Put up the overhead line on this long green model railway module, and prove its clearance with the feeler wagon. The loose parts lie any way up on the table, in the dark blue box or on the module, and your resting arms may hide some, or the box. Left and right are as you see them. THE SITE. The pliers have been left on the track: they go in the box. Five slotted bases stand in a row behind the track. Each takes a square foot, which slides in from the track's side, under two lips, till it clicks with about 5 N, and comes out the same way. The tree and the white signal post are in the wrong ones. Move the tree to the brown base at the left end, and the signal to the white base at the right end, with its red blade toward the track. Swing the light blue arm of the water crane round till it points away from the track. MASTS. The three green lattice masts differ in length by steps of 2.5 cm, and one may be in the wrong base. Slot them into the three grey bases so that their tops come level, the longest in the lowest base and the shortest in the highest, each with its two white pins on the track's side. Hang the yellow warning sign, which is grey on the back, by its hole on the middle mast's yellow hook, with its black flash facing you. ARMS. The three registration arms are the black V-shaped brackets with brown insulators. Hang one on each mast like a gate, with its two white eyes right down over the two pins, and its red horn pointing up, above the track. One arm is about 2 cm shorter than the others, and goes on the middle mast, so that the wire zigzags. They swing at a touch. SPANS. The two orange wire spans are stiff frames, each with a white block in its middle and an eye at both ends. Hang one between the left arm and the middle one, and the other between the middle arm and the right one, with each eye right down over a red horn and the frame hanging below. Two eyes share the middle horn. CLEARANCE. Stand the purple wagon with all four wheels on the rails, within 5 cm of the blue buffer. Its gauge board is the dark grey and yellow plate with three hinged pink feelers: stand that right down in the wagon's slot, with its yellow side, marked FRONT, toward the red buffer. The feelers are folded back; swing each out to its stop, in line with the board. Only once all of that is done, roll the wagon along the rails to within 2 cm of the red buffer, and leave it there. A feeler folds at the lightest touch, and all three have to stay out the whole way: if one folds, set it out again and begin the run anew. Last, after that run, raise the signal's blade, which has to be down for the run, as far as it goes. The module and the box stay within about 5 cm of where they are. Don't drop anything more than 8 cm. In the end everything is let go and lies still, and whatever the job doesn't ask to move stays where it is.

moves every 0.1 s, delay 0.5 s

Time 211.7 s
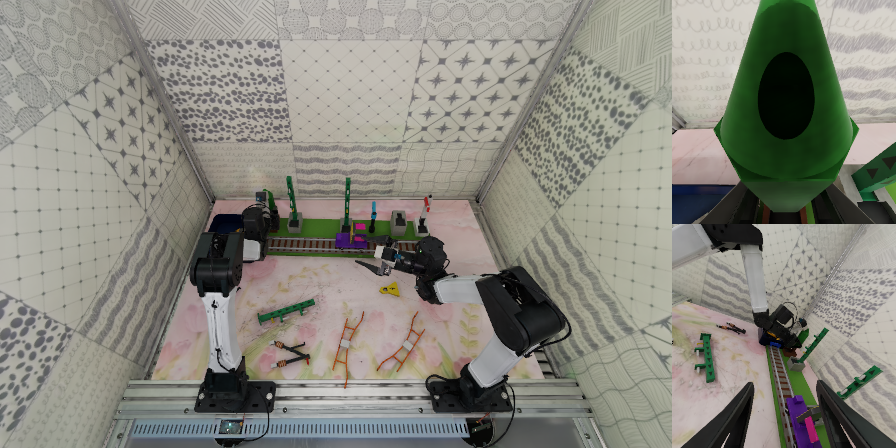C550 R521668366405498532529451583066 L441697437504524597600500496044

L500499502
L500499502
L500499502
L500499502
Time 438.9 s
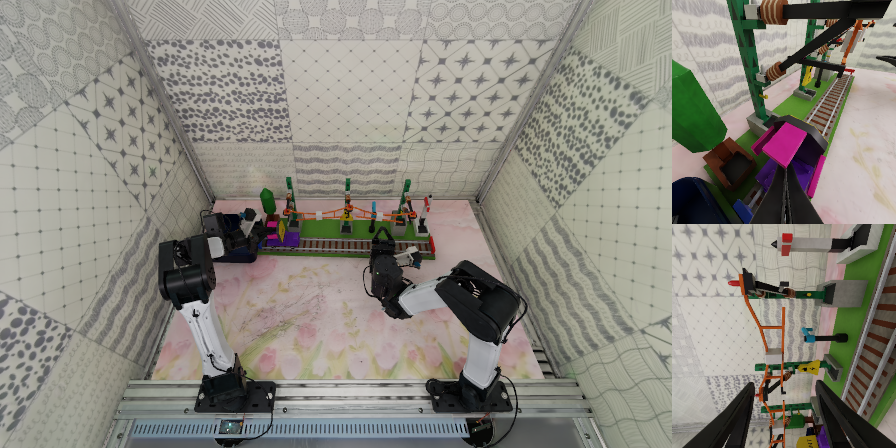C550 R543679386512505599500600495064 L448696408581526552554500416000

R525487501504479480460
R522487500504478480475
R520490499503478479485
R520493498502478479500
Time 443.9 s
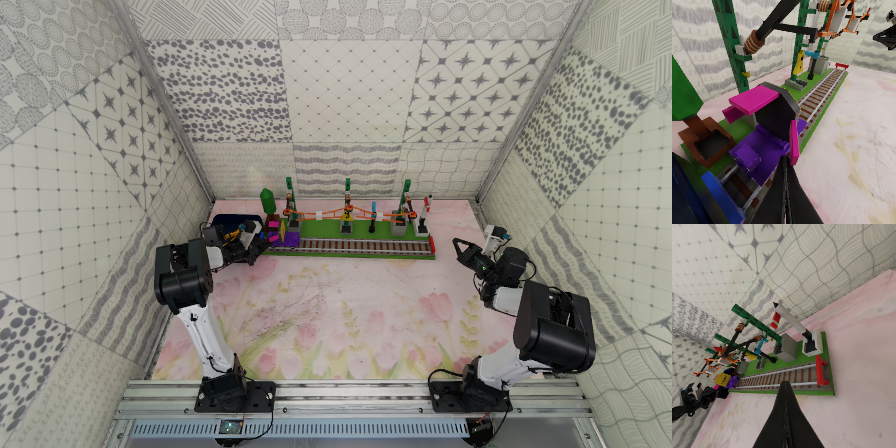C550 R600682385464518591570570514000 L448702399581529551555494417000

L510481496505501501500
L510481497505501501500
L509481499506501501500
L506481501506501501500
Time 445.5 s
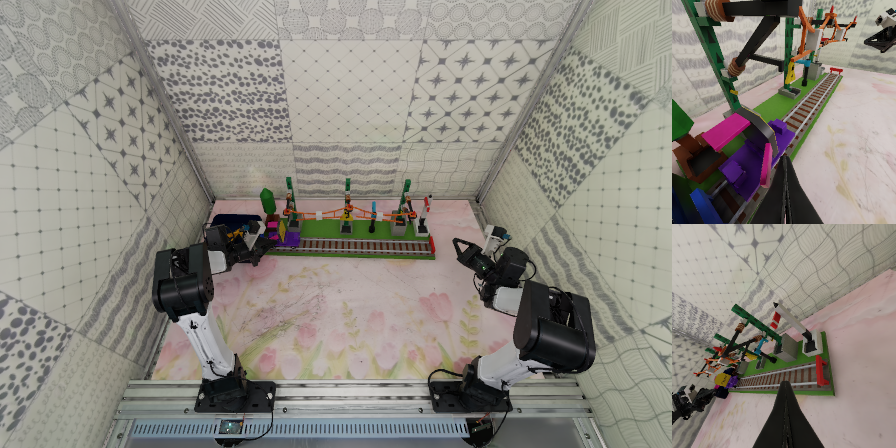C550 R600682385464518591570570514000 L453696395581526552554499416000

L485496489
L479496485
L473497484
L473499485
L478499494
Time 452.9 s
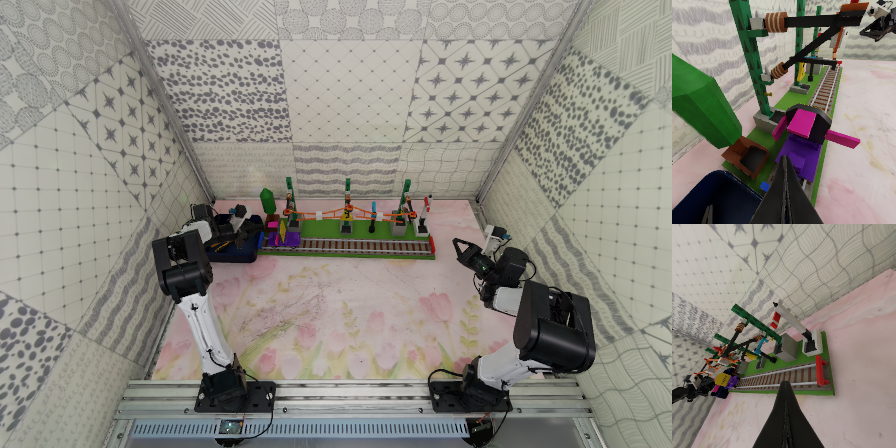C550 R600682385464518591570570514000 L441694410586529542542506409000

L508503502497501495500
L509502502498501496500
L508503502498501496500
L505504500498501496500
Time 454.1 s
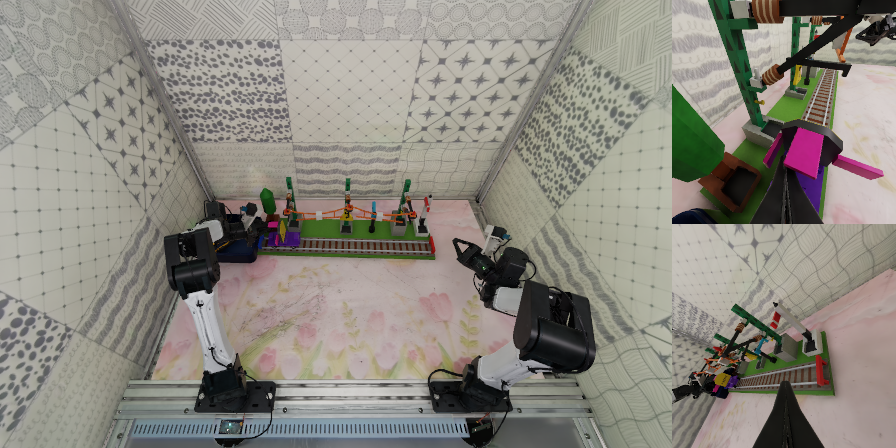C550 R600682385464518591570570514000 L449696412588527538539502408000

L499502501
L500503502
L500503501
L500503501
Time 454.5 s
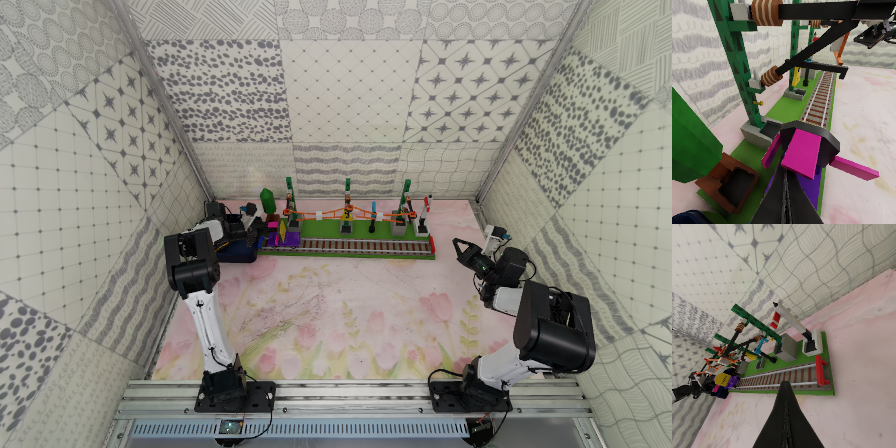C550 R600682385464518591570570514000 L450696411589526537538501408000

hold
hold
hold
hold
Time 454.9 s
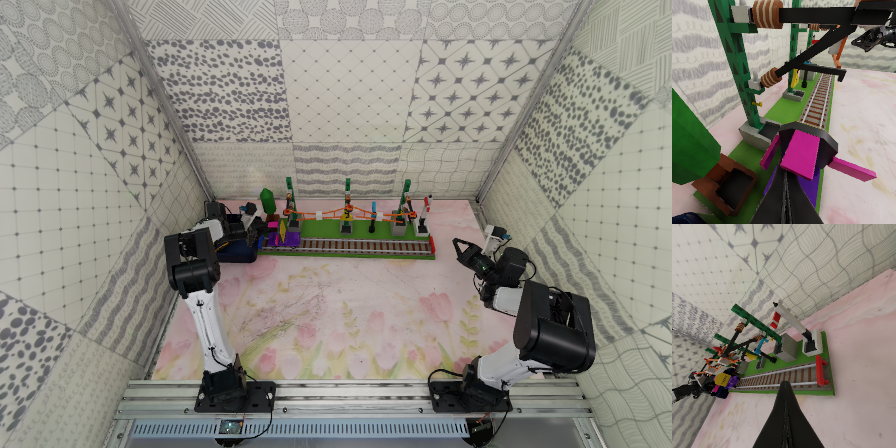C550 R600682385464518591570570514000 L450695411590525536538499407000

hold
L499500504
L498500508
L497501511
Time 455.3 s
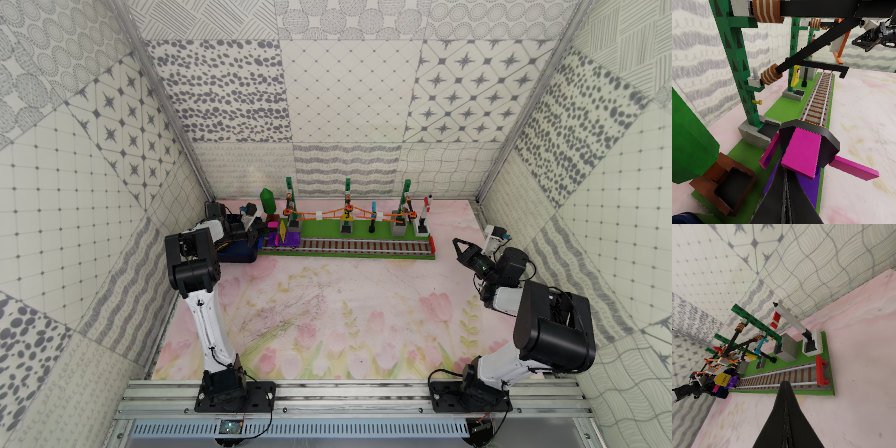C550 R600682385464518591570570514000 L450696411590526536538499407000

L497501511
L499502510
L501502509
L503501509
L505501509
L509500507
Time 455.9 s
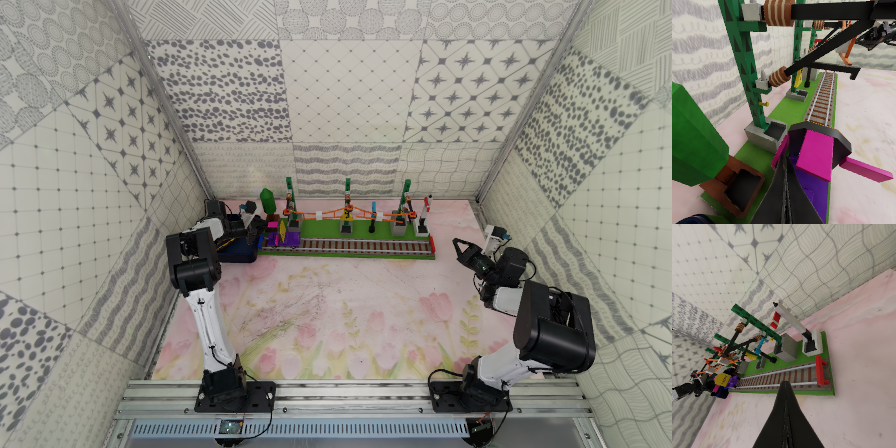C550 R600682385464518591570570514000 L449696414590525537538501407000

L512499506
L512499505
L511499505
L508499504
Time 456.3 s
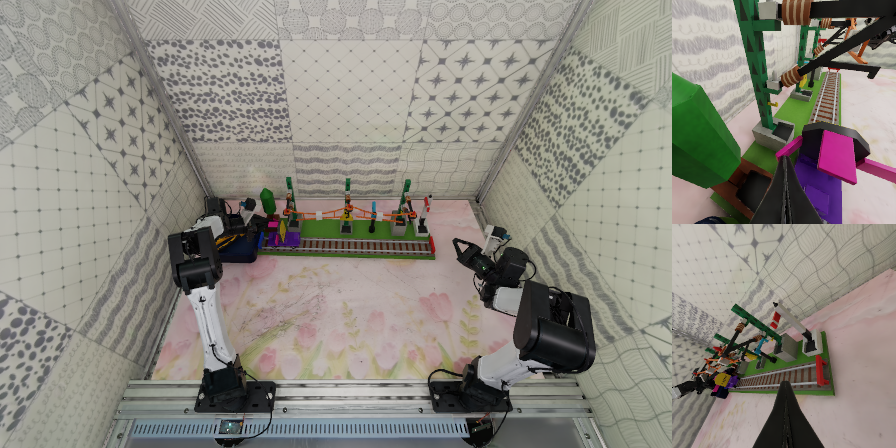C550 R600682385464518591570570514000 L448696418589525537538502407000

L507501504
L507502505
L506502504
L506503503
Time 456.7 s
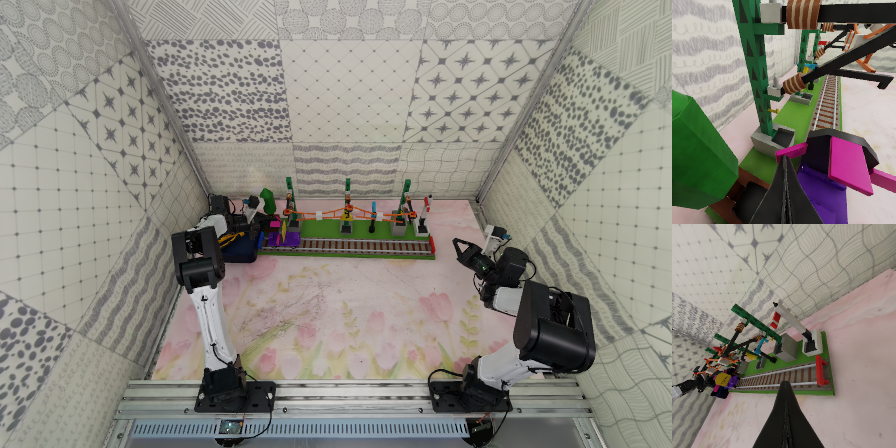C550 R600682385464518591570570514000 L451695419590524536537500407000

L506504501499498502500
L505505501499498502500
L504506500499498502500
L503504500499498503500
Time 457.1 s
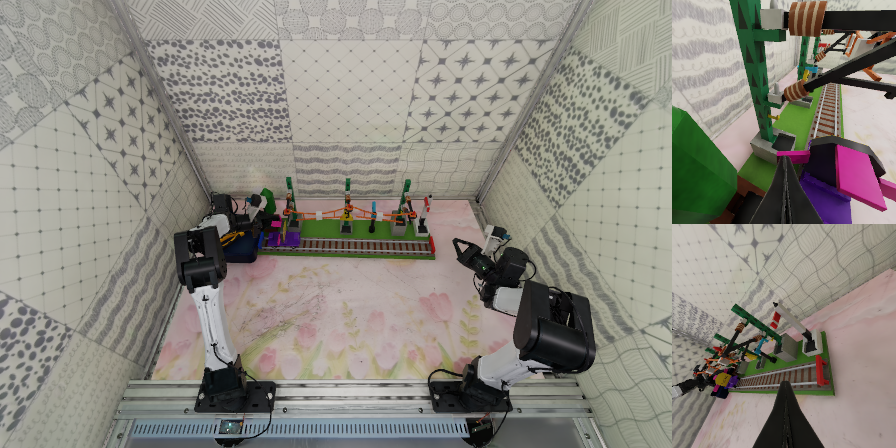C550 R600682385464518591570570514000 L453694420590524536537500407000

L502504500499498503500
L502504499499498503500
L501504499499498502500
L501502499
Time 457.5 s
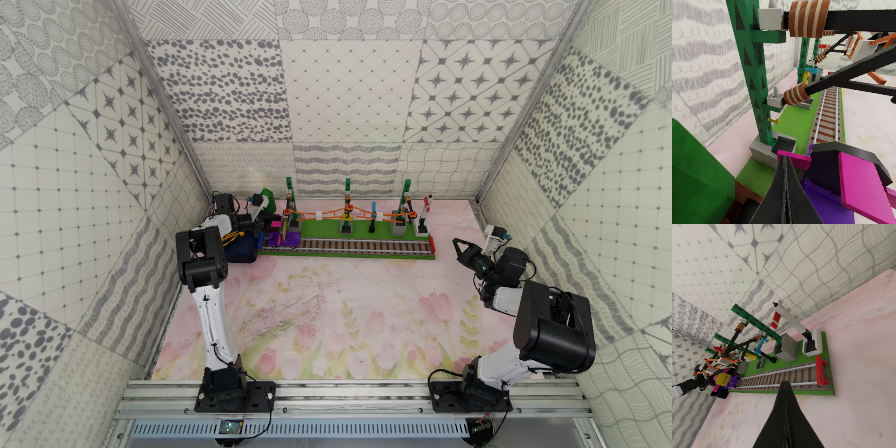C550 R600682385464518591570570514000 L454694421591523536537500407000

L501497501
L500494501
L500493501
L500493500
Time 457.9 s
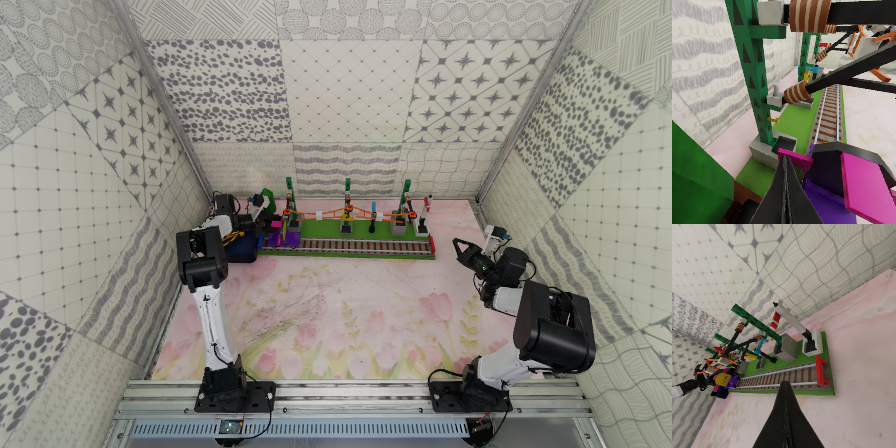C550 R600682385464518591570570514000 L455695421590524536537500407000

L500493500
L500493500
L500495500
L500497500
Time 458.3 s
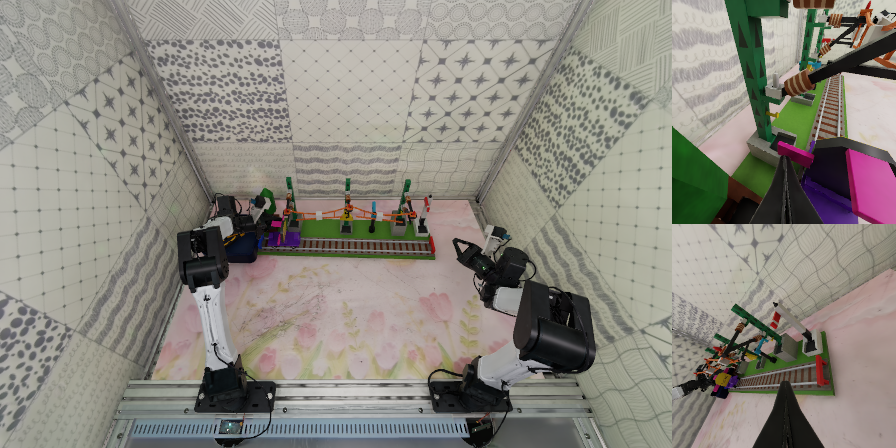C550 R600682385464518591570570514000 L455697421589526537538499408000

hold
hold
hold
L485500498500499500500
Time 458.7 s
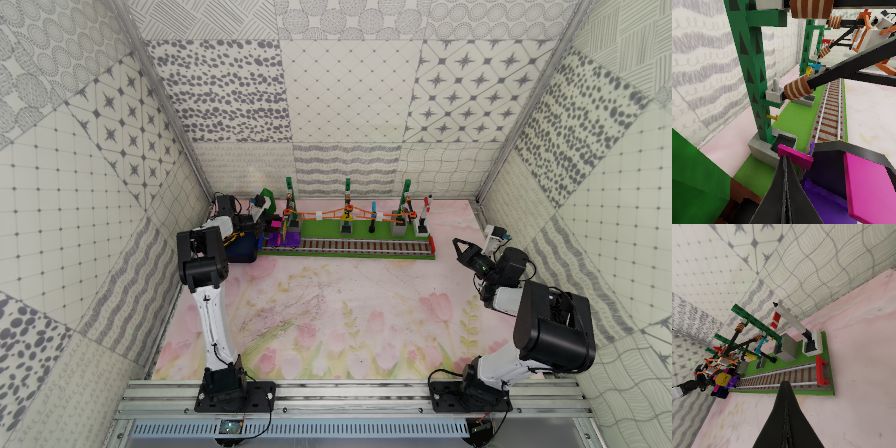C550 R600682385464518591570570514000 L455696421589525537538500408000

L470499497500498500500
L473499497
L463497498
L461499496500499499500
L473502489499498498500
L486511482497496497500
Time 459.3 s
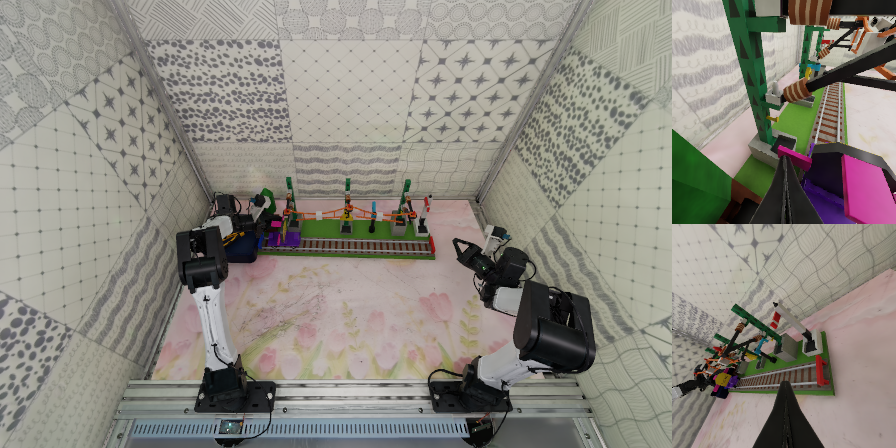C550 R600682385464518591570570514000 L455696421589526537538500408000

L498516474495495496500
L501501477499493497500
L499486482504491500500
L497481485506489501500
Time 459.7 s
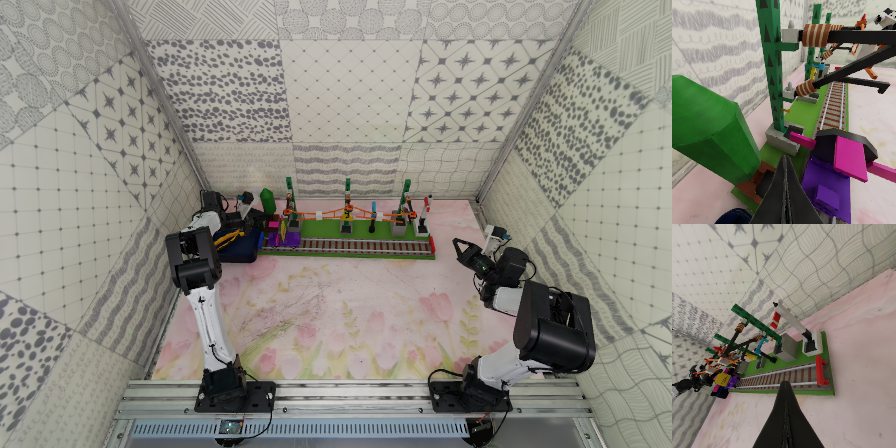C550 R600682385464518591570570514000 L444691421587527541541505409000

L502489493505492502500
L506499502503495502500
L504504508502496502500
L507508506
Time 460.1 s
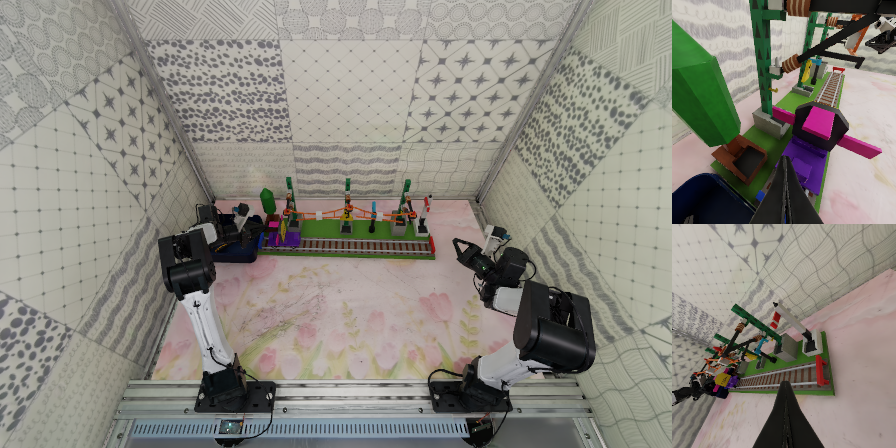C550 R600682385464518591570570514000 L443698412586527543545495411000

L508508504
L508507504
L504504504
L503504504
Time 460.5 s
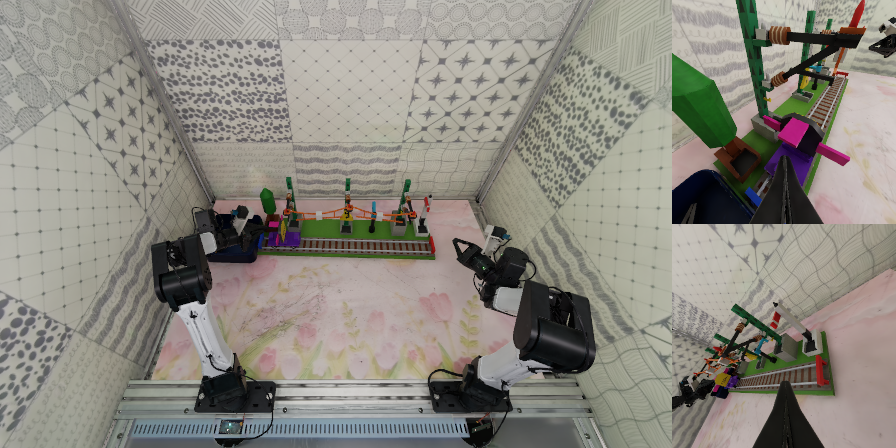C550 R600682385464518591570570514000 L444692407583525550552499415000

L504504503
L506505502
L507505502
L504503503
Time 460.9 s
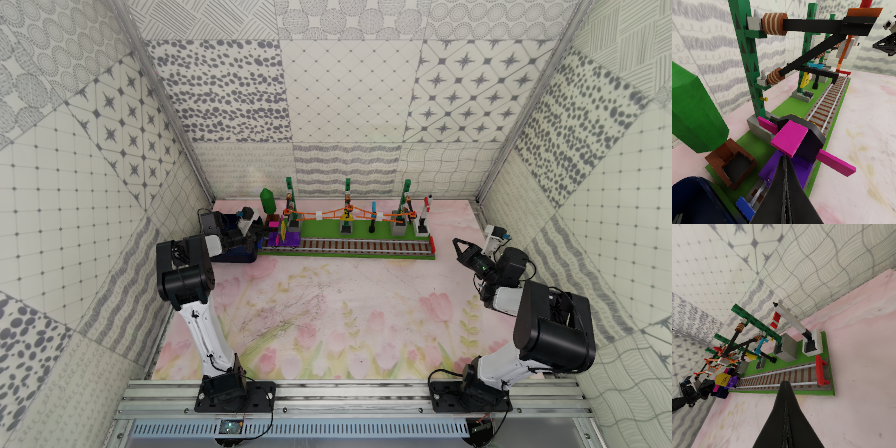C550 R600682385464518591570570514000 L447694407582526551553499415000

L500501504
L498501503
L498501502
L498502502
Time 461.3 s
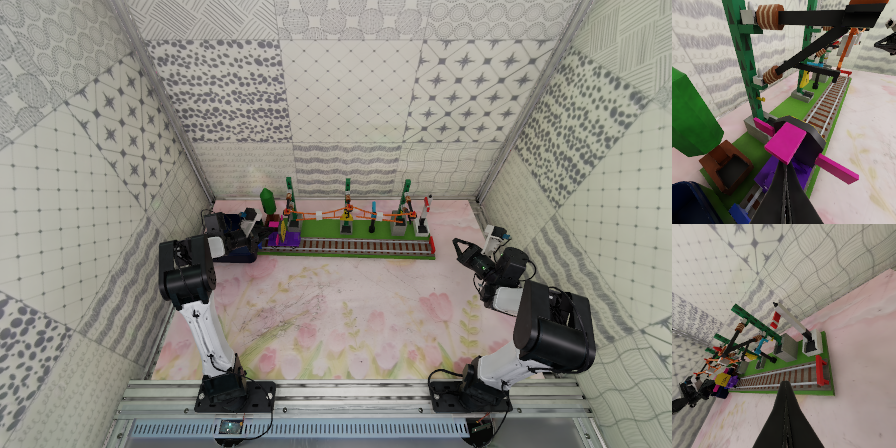C550 R600682385464518591570570514000 L450695407582526551553499415000

L498502502
L498502502
L499502501
hold
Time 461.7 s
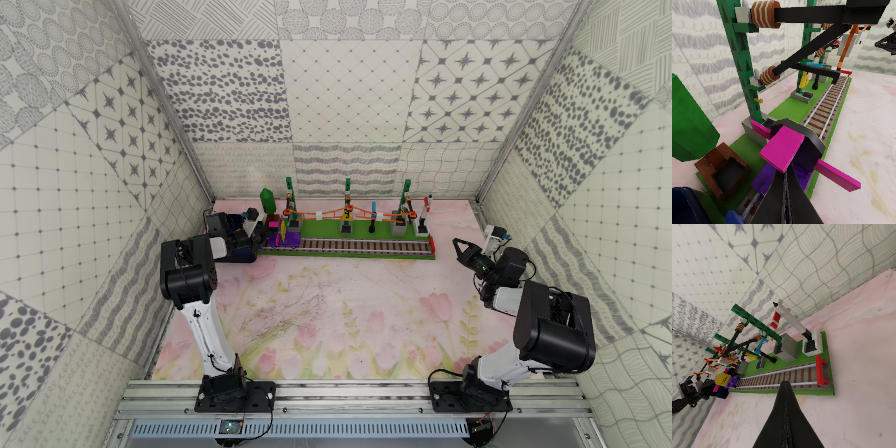C550 R600682385464518591570570514000 L451695408582526551553499415000

hold
hold
hold
L501494500
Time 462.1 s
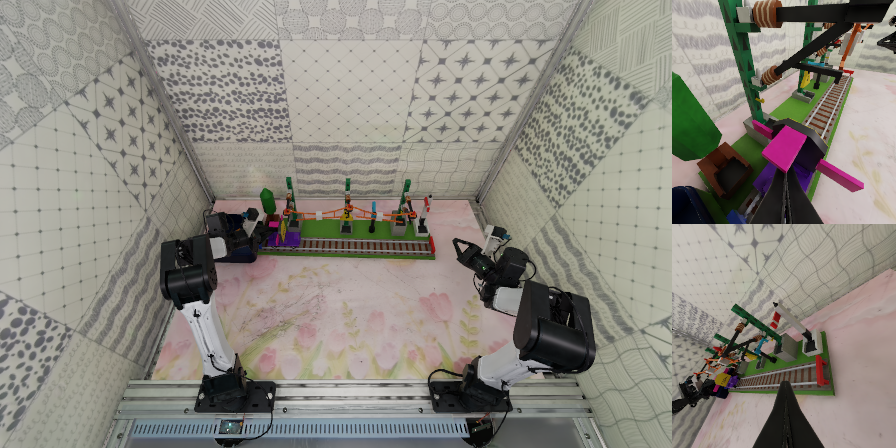C550 R600682385464518591570570514000 L450695408582526552554500416000

L502487500
L503481499
L504475499
L505475500
L504477501
L505479502
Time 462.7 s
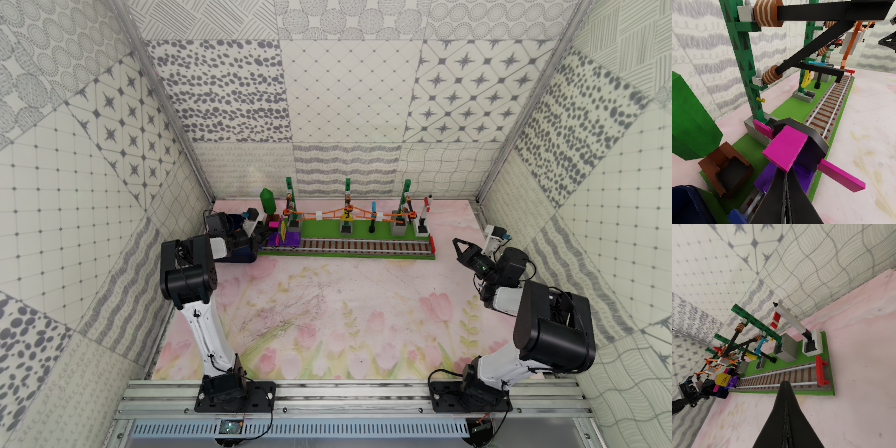C550 R600682385464518591570570514000 L450695408581526552554500416000

L506479503
L508481503
L509482503
L509484503
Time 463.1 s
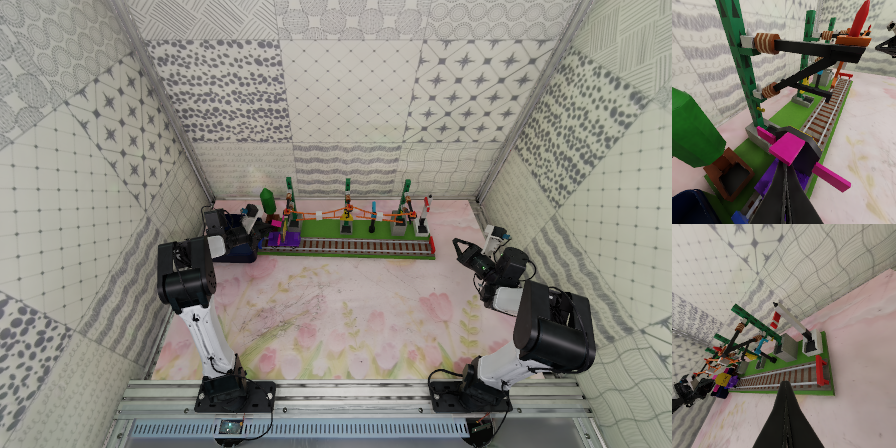C550 R600682385464518591570570514000 L451690407581526552554501416000

L506487503
L506489503
L506491503
L505492503
